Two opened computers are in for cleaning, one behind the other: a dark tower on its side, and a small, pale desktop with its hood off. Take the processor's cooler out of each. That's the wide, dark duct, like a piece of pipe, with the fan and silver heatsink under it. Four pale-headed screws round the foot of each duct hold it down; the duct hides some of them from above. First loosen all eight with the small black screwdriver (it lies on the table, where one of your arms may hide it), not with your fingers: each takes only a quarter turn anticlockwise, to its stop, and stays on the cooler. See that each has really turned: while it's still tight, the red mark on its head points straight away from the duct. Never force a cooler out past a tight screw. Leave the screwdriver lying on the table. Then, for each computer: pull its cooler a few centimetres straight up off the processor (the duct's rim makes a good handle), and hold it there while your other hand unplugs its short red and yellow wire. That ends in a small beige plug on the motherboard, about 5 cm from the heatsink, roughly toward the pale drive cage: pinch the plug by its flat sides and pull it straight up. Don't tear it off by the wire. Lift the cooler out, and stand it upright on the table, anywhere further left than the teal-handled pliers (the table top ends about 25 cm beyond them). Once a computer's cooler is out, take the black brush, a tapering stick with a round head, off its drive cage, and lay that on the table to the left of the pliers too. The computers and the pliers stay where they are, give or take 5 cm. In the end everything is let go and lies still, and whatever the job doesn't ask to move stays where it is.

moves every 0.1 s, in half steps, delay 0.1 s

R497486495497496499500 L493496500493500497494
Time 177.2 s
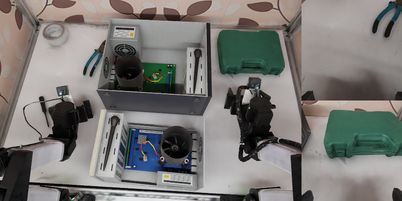C566 R580696349512538592599492490093 L421703342482556581598503519093

R492472488494494502500 L484490498488498496494
R489446481491490501500 L476480500478498493488
R485430479489486502500 L468468503474496491491
R481424476485482503500 L464470498466496489484
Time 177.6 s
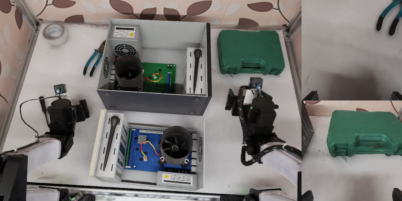C566 R579689346508539591600493494093 L418700343482562577598502521079

R481434469478480500500 L463484484455498487488
R479440461471478500500 L459496475447498486481
R477442455468478500500 L457498469441498484487
R473434450467476501500 L456504467437500482487
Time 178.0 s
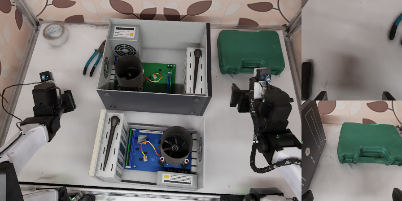C566 R576674343500544590600494503093 L410694345483575564597500525056

R470430445467474501500 L455516463430500480493
R463424438467468501500 L451528456425500479491
R454422432466464499500 L450528452421500476494
R434418421464454498492 L453526449423500475491
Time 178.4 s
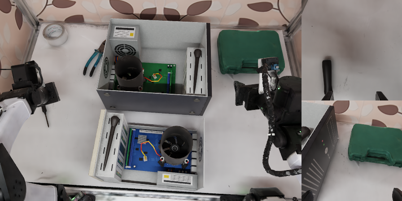C566 R570659337489553584599496516093 L399695345488591539596500530045

R417416414463448496492 L457522447425500476493
R391426407464436493478 L466520443434500477493
R374438400463428491482 L476516444439500478500
R366452395466424489476 L487510446450502483500
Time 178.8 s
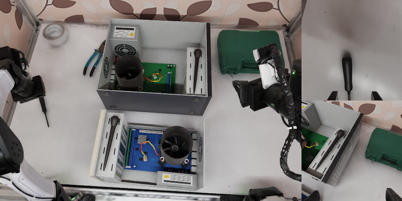C566 R554641328468562572590496543069 L390698344495599512595501532036

R366458395469422487484 L495506453458502485500
R384468407475432488482 L502502457470502489500
R402472419478442489490 L504500463480502492500
R433482437482456491490 L505500468486500493500
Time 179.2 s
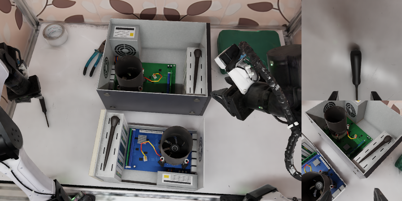C566 R532632315449570549568498574044 L388699341499600499595501532036

R451484449486466493495 L503498476488500493500
R477494462489480495500 L503498479489500495500
R490498471493488497500 L504498481489500495500
R498500479494492499500 L504500485492500496500
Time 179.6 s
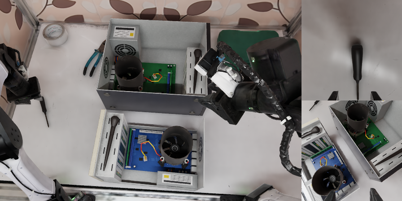C566 R526631310446574539558500581039 L389698339500600497595501532036

R497496485497494499500 L502502489495500496500
R495494486498494501500 L501502494
R497494488498494501500
R496494491
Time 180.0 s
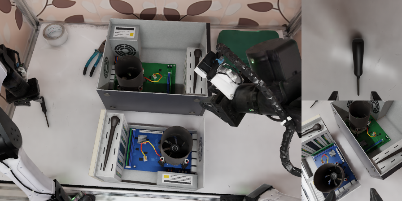C566 R526631309445575538557501582039 L389699338502600494595500532036

R495496493
R498498497
hold
hold
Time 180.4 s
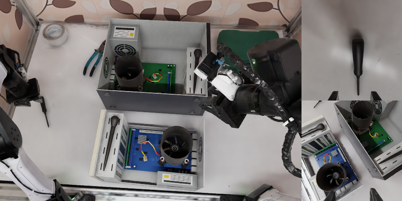C566 R526631308444575536556501583039 L389699338502600494595500532036

hold
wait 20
L497520517485498496500
L496536529474496491500
L498540526472496490500
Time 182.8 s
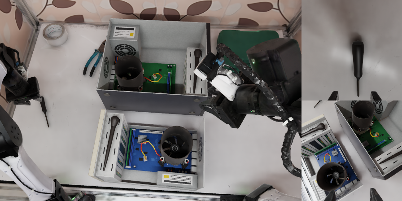C566 R525631308444575536556501583039 L387700343503600493595500532036

L507544503468494488500
L514532488468494488500
L511524495472494490500
L513524491474496491500
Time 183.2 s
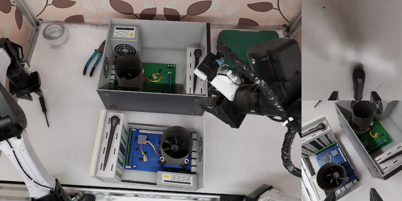C566 R525631308444575536556501583039 L385707348506598483594500534036

L514524481478496493500
L514520478484498494500
L513518479487498495500
L512522485488498496500
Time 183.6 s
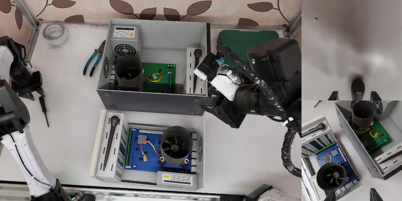C566 R525631308444575536556501583039 L386709348508597478594500534036

L512526485488498496500
L510526486491498497500
L509518489492498498500
L509512489493498497500
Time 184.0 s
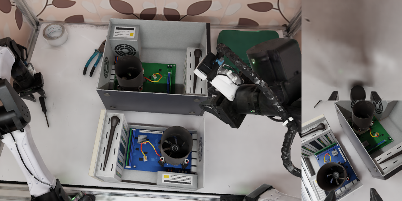C566 R525631308444575536556501583039 L386711348509597477594500534036

L508512487492498498500
L508512487492498498500
L508512487492498498500
L508512487492498498500
L508512487493498497464
L507508488493498497464
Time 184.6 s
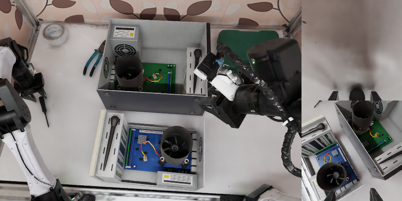C566 R525631308444575536556501583039 L386713348509597476594500534017

L505504489494498499483
L505504489494498499483
L503504491496500498483
L503504493
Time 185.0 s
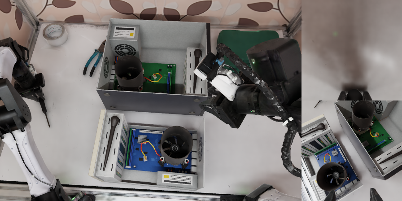C566 R525631308444575536556501583039 L387713347509596474594500535017

L502504496
L501504497
hold
hold
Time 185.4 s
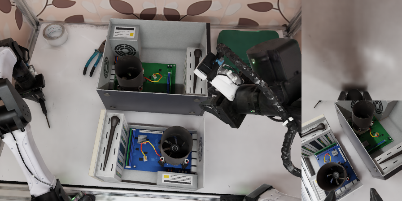C566 R525631308444575536556501583039 L387713346510596473594500535017

hold
L499504503
L499504503
L499504503
L499504503
L499504503
L499504503
L499504503
L500474500512500504490
L501446497523500509490
L502406499542502515490
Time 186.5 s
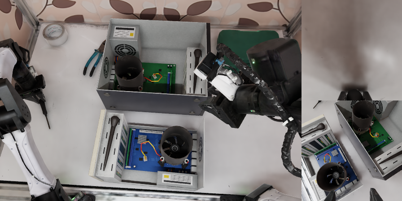C566 R525631308444575536556501583039 L388712343511595472594500535017

L497364517561502522490
L506330527575508524490
L519320531582512524490
L540330523581520520490
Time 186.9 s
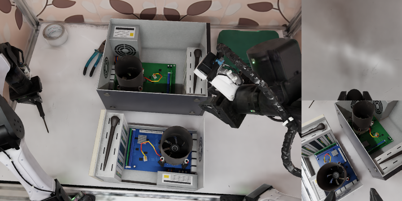C566 R525631308444575536556501583039 L391695340503600495594499534017

L555338516579526514490
R484512498475514512500 L565332514584530513490
R472522497450528527500 L571320512588532512490
R459532494423542536500 L579306509594534514490
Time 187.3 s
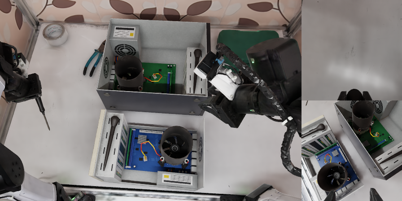C566 R524632308443575534559509580039 L402674336500596527598494521017

R452536489406550542500 L582296507597536514490
R454534485393556542500 L589306502594538511490
R455528480387560540500 L594316496591540509490
R459522475382560537500 L609340489584546503490
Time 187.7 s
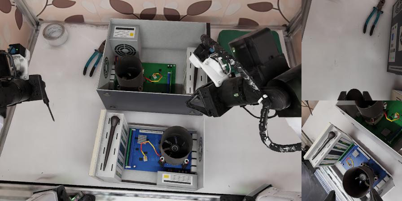C566 R517638308436575516571551548039 L417650333505579561600494499017

R460516474380562533500 L619354482580550501490
R463510477377560528500 L636378473572556495490
R464508479374560525500 L646392466569560492490
R466504482371558520500 L654410460563564486490
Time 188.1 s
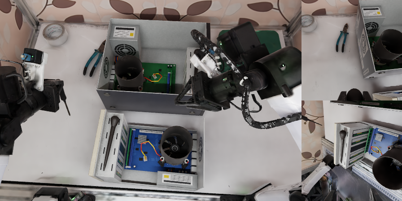C566 R510641306427569497569572491039 L440641327528561574595495469017

R470498484371556517500 L657420456561566483490
R474494486372552515500 L660418454559568479490
R476490490373550512500 L662414453559568477490
R480486492383542509500 L662408450559568469490
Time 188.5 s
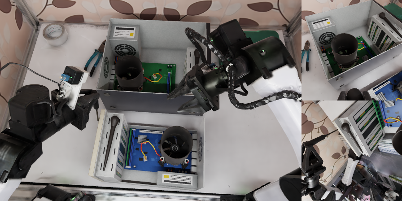C566 R505641305420557482554555436039 L463643319552551568579501438018

R483486492392536505500 L680406438552576460490
R488486493411528505500 L678400435545578452490
R493486493426522505500 L657406436537570455490
R498484489447514504500 L605408462536546464490
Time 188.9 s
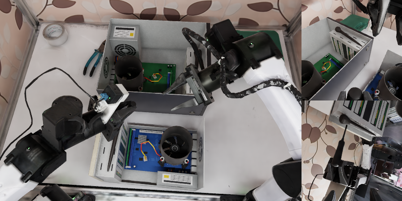C566 R502639306415546474540525412039 L491642310579538548551504414018

R499488488463508503500 L576412470534536468490
R501494487472504502500 L543406481533522470490
R502496489478502500500 L520408491530512473490
R502498489481502501500 L508414494528506476490
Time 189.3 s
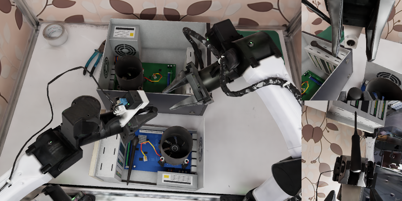C566 R501638306414543473537518409039 L500641306587532538539504408018

R502498489481500501500 L504420495524504479490
R502498492487500502500 L502424496524504479490
R503500493490500500500 L502426496523504480490
L501430497522502483490
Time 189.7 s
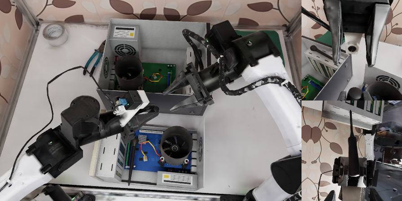C566 R501638305414541471537512408039 L500639306588529538538505408018

L498440497519500485490
L499452498514500488490
L500468500509500492490
L501482502
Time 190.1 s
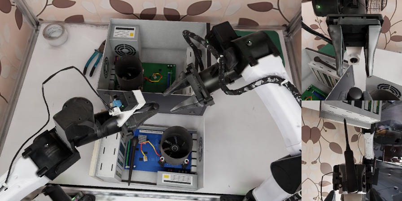C566 R502638304414541470537510408039 L500632305590520539538510408018

L501492502
hold
hold
hold
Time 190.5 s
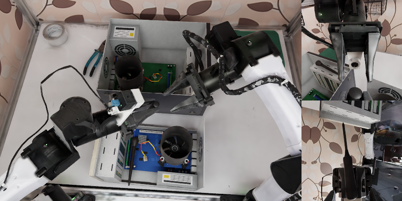C566 R502637304414541470537510408039 L500630305590519539538511408018

L500504500
L500504500
L500504500
L500504500
L500504500
L498504501
L498506501
L498502501499500491490
L497498499499502481490
L499496498503502472490
L497494495502504467490
R492504498 L494484499504502463490
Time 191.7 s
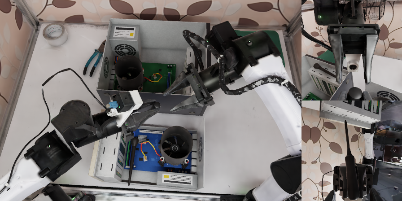C566 R502637304414541470537510408039 L501632305592512538537508407018

R482508495 L492474498506502459490
R474512491 L491470497507502457490
R473516485 L491470497507502457490
R479508483 L492476498505502468490
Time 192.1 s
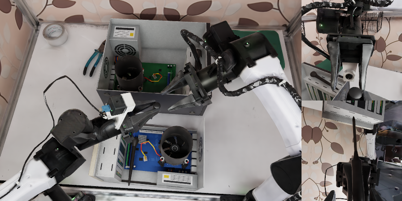C566 R499639305413540470536510407039 L501629304593495537537503407018

R483506485 L493480500504502471490
R484506487 L491488501504502473490
R483510485 L492498503500500476490
R482510484 L492504503498500482490
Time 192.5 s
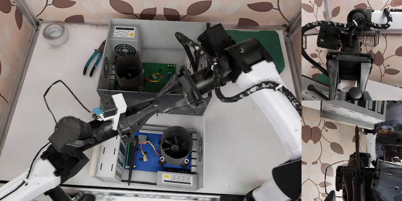C566 R496640304413540470536510407039 L500626304592481535536501407018

R483510485 L492502503499500488490
R483510485 L494504502498500494490
R487508487 L495514503
R492506488 L496520505
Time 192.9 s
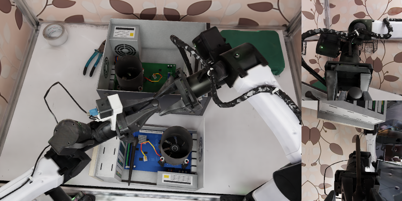C566 R494641303413540470536510407039 L500623303591476534536501407018

R495504489 L497522507
R497504488 L499516506
R498504487 L499508503
R498504487
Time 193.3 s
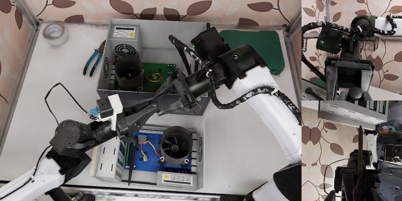C566 R493641303413540471536510407039 L499626304591477535536499407018

R499502488
R501500494
hold
hold
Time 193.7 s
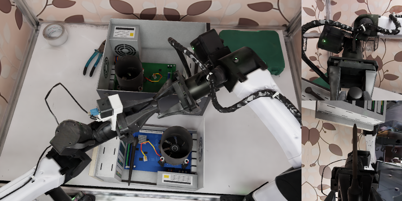C566 R493641302414541471536510407039 L499626304591477535536498407018

hold
R501502497500500500489
R501502497498500501489
R501500497500500500494
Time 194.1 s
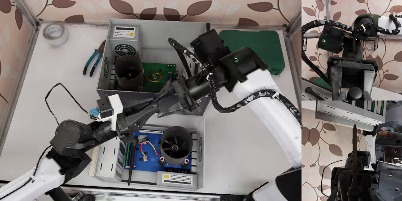C566 R494642301414541471536510407029 L499626304591477535536498407018

hold
R500496500501500502471
R500496500501500502471
R500496500501500502485
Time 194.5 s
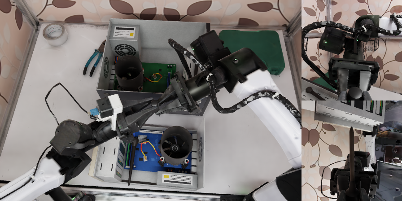C566 R494642301414541470536509407015 L499626304591477536536498407017

R500496500501500502486
R500498500501500502486
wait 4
L500500500500500500522
L500500500500500500522
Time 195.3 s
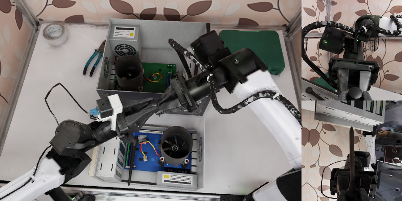C566 R494642301414541471536510407015 L499626304591477536536499407020

L500500500500500500518
hold
hold
hold
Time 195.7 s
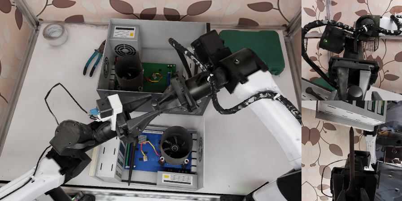C566 R494641302413541471536511407015 L499626304591477536536499407038

L487498495499500506500
L476494490497498509500
L472494488495498518500
L478500489491500526500
L491506497488500535500
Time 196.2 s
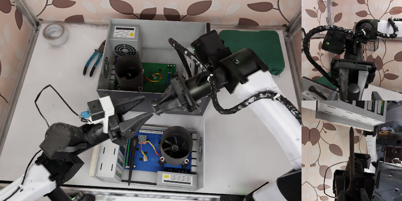C566 R494641301414541471536511407015 L494623302591481537537499407038

L497508499487500541500
L501512502485500546500
L501520502483498550500
L501524502481498554500
